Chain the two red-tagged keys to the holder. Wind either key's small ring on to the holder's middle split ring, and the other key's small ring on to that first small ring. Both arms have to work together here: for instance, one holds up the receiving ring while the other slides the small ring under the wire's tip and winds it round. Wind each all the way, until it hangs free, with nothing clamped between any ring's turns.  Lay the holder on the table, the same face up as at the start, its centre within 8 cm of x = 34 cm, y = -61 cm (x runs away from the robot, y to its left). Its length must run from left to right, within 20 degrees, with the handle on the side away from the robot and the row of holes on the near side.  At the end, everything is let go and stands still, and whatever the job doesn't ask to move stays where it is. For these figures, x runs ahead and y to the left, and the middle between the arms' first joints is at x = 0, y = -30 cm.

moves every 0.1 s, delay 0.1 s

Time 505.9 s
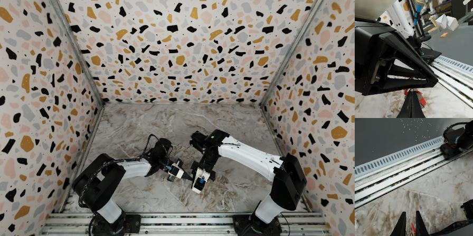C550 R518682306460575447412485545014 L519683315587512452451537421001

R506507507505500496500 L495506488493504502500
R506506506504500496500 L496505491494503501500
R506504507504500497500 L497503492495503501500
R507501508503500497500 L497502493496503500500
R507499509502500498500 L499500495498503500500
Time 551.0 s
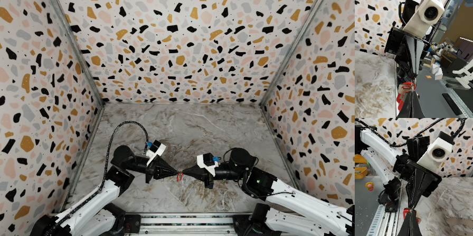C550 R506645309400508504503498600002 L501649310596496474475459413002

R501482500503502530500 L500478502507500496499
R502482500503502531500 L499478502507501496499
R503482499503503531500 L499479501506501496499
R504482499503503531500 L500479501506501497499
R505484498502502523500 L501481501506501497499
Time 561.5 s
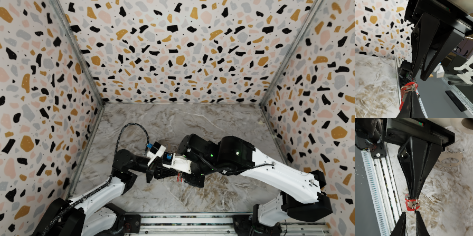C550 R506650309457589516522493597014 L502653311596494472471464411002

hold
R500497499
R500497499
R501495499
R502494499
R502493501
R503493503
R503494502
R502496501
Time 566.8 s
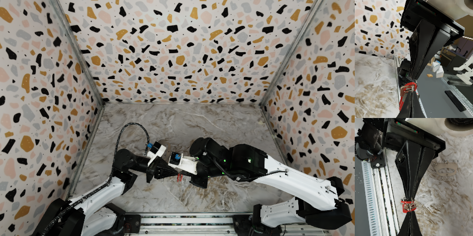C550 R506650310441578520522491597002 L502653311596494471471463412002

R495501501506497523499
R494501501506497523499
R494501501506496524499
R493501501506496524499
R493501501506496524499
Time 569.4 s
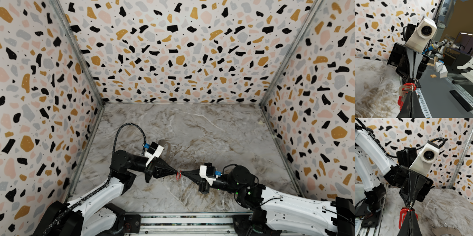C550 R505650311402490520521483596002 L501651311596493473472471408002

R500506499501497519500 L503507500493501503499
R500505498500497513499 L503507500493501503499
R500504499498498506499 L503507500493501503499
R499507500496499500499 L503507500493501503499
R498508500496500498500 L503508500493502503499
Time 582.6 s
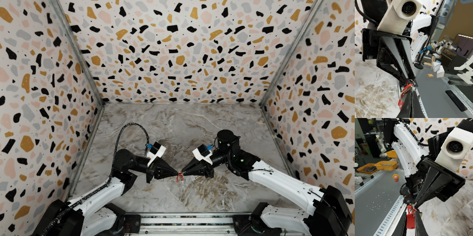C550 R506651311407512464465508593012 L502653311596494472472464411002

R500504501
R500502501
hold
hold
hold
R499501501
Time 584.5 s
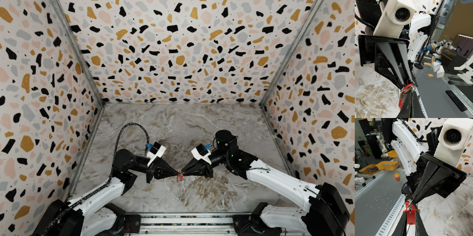C550 R506653311408513463465512593012 L502653311596494472472464411002

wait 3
R499498499
R499497498
R499497498
R499497499
R500497499
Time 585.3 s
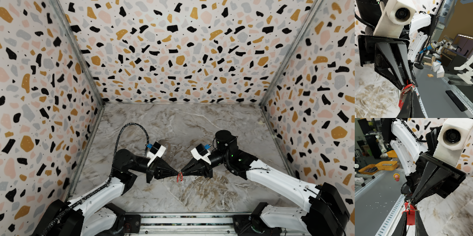C550 R506653312408513464465512593012 L502653311596494472472465411002

R500497499
R500497499
R500497499
R500498499
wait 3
R501500499
R502499499
R502499499501500501495
R502500499500500500495
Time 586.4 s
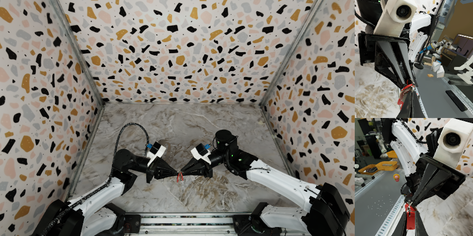C550 R506652311408513464465511593010 L502653311596494472471465411002

R501501499500500500493
R501502500
R501502500
R501502500
R501502500
R501502500
R501502500
R501502499
R501502499
R501502499
R500502500
R500502499
R500502499
R500502500
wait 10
R500501500500500500514
R500501499500500500509
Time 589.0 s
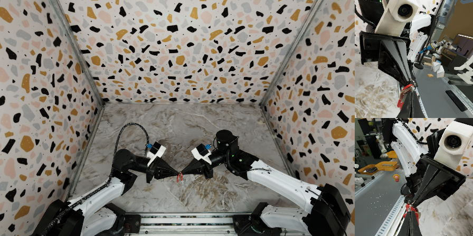C550 R506652311407512464465510593003 L502653311596494472471465411002

R500501500500500500505
hold
R500497501
R500497500
R500497500
R500499500
R500500500
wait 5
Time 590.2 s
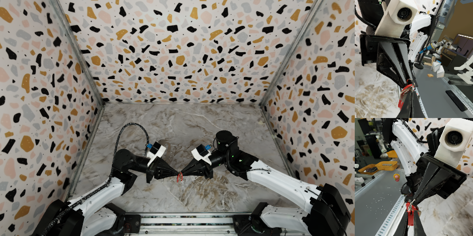C550 R506653311408513464465511593009 L502653311596494472471465411002

hold
hold
hold
hold
hold
R500500500500500500495
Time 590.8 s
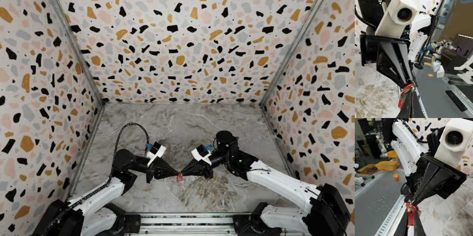C550 R506653311407512464465510593009 L502653311596494472471465411002

R500500500500500500495
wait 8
R499500500
R498500499
R498500499
R497500499
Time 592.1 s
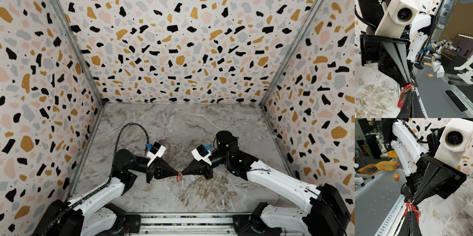C550 R506653311407512464465510593002 L502653311596494472471465411002

R497501500
R497501502
R496501502
R496501503
R496501503
R496501503
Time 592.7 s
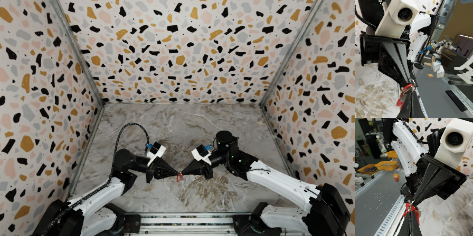C550 R506653311407512464465509593002 L502653311596494472472465411002

R496501503
R496501503
R496501503
R496501503
R497501503
R497500503
R497500503
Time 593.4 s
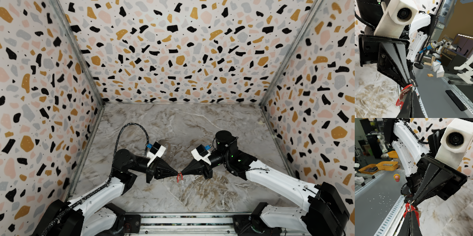C550 R505653311408511463464509593002 L501653311596495471471465411002

R498500502
R498500502
R498500502
R499500502
R499499503
R500499503
R501499503
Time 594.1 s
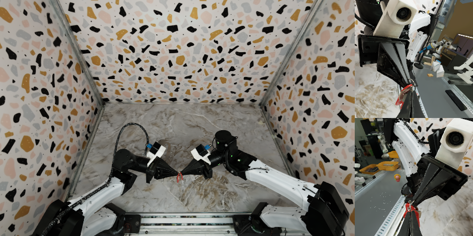C550 R505653311408512462463510593002 L501653311596495471471465411002

R501499503
R500499503
R500499503
R501499503
R501499503
R500499503
R500499503
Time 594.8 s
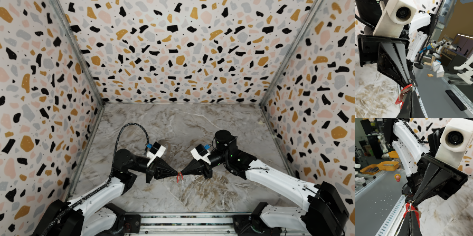C550 R505653311408512462464511592002 L501653311596495471471465411002

R500499502
R500499502
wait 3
R500498502
R500497502
R500496502
R500494502
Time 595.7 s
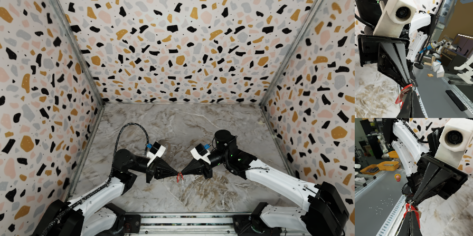C550 R505653311408512463464512592002 L501653311596495472471465411002

R500495502
R500495501
R500495501
R500495501
R500495501
R500495500
R500495500
R500496500
R500496500
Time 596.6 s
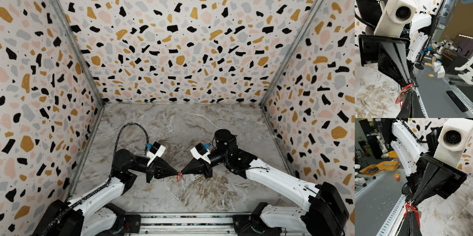C550 R505653312408513463464513593002 L501653311596494472472465411002

R500496500
R500496500
R500496500
R501496500
R503496500
R502496500
R502498500
R503499499
R503499498
R503499498
R503499498
R503499498
R503499498
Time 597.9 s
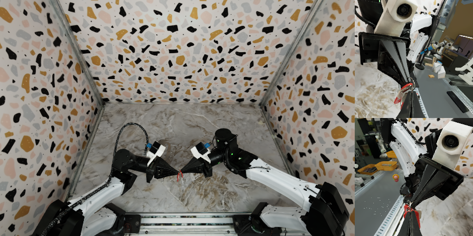C550 R505652312407513464465510593002 L502653311596494473473465410002

R502500498
R501502498
R501502498
R501502498
R501502498
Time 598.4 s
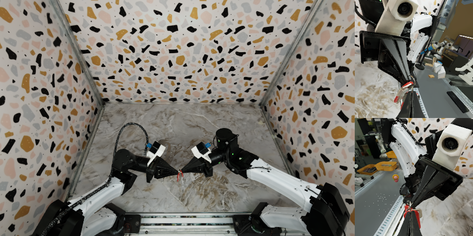C550 R506651312407512464465510593002 L502653312596494473473465410002

R501502498
R500502499
R500502499
R500502499
R500502499
R501502499
R500502499
R500502499
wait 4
R499501501
R498501502
R499501502
R499501502
R498501502
R499501502
R499501502
R499501502
R499501502
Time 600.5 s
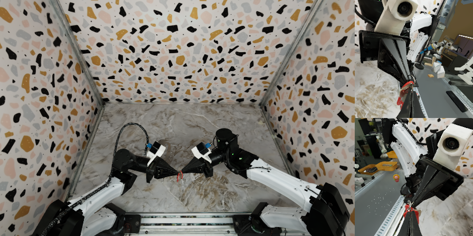C550 R506651312408512464465510593002 L501653311596494472472464411002

R499501502
R499500502
R499500502
R499499503
R499499502
R499499502
R499499502
R499499502
R499499502
R499499502
R499499502
R499499502
R499499502
hold
R499499502
R499499502
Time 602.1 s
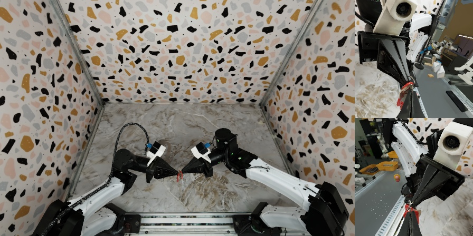C550 R506652312408512463464511593002 L501653311596494472472464411002

R499499503
R499499503
R500499503
R500499502
hold
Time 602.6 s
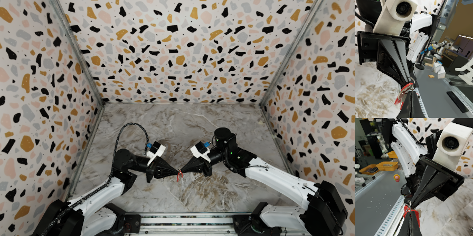C550 R505652313408512463464511593002 L502653312596494473473464411002

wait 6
L500500499500501500514
L500500499500501500511
L500500499500501500508
R500501498
R500501498
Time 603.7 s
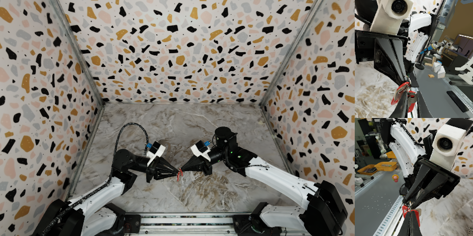C550 R505651314408512464465510593002 L501653311596494472472465410013

R500501498
R500501498 L496501501500499500508
R500501498 L492501503500499500508
R500501498 L485501505500492500500
R500501498 L480503508499485500500
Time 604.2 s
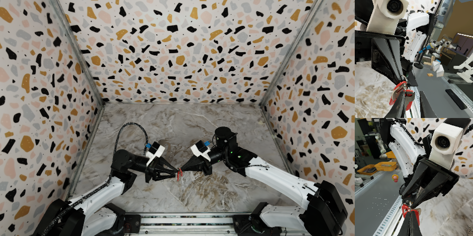C550 R505651314407512464465510593002 L500652311596495471471466410020

R500501497 L472504514498478500500
R500501497 L469507522496474500500
R504510498493501495500 L474513533491472502500
R509520498487504490500 L481517536487472503500
R510523498482506486500 L485520541487472506500
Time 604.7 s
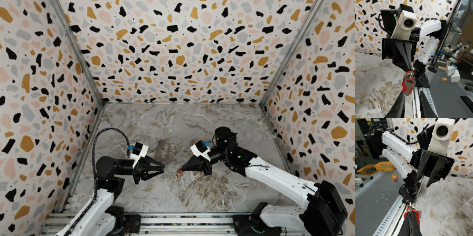C550 R505652314407513465466512593002 L489651315600495495494471405020

R510523498479508483500 L484522547487471510500
R509519496478509482500 L483524552489471514500
R509516496477510482500 L482529553489473518500
R508513497478511482500 L482537551490476522500
R508511497478510482500 L481539549491478525500
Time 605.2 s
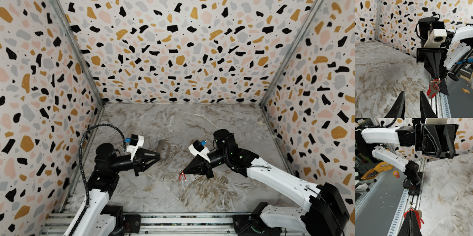C550 R508660315408525470482541589002 L484655333596509527528462412020

R506506497484508487500 L484532533494484520500
R505504497485508487500 L483531530495487522500
R506506496484508486500 L482530531496488524500
R506506496483510484500 L481531539496489528500
R507507496482510483500 L480533539496490530500
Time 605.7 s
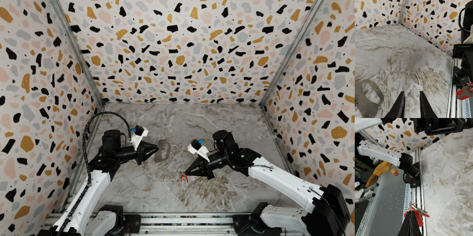C550 R510664315410535475500558581002 L480664346587532538548464420020

R507509495481511482500 L480535535495494531500
R507509495480511481500 L480536532495496532500
R506511495480512481500 L481536529494499533500
R506512495480512480500 L481535526493500533500
R506515495481513480500 L481534523493503533500
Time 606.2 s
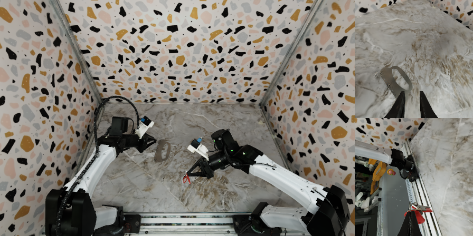C550 R512667315416550479527572564002 L475675363567563539563480425020

R507515496481513479500 L481534519492504533500
R507514496482513479500 L481534515491506532500
R507514496483513479500 L481534512490507532500
R508514496483514479500 L481533509489509531500
R509515495484514478500 L481531506488510531500
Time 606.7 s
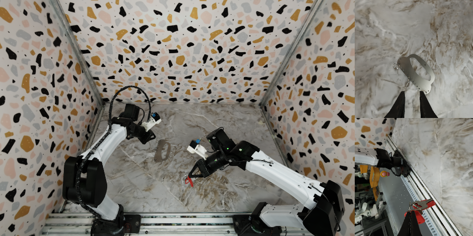C550 R514671315425563480551574545002 L472684373547583530562493422020

R509515496484515478500 L482530502487512530500
R509514495485515477500 L482529499486513530500
R509515495486515477500 L482529494485514529500
R510514495487515477500 L482528491485514528500
R511515495488516477500 L481526488484515527500
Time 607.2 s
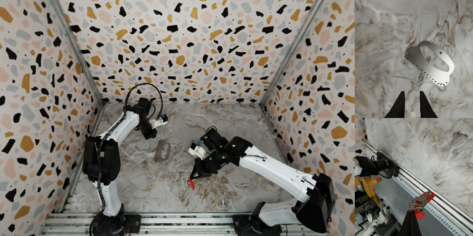C550 R516676315440578480574563522002 L471694379524596516551501414020

R511514495488516477500 L482523486483515526500
R509511495491512482500 L483516485486512521500
R510511495492512482500 L484510483489508515500
R510511495492512481500 L484504481492505511500
R509509495494510484500 L486501485494503508500
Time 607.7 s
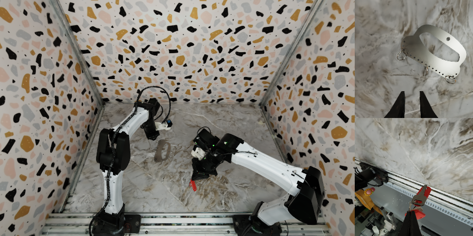C550 R518680315457588479590544502002 L469701379506600503538501407020

R509509495494510484500 L487501487494502507500
R510510494494510483500 L488501487494502507500
R509509494494510483500 L490501489495501505500
R509510494495510482500 L494501492496501504500
R511510494495510482500 L497501495
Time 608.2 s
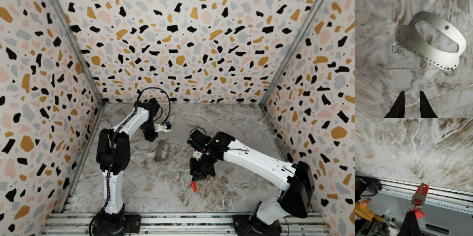C550 R519683316469593479595530491002 L467701377501600500536499407020

R510507494496508486500 L499500498
R509504494497505491500
R508502493498503494500 L501502500
R507501493498501495500 L501502500
R506501493498501496500 L501502500
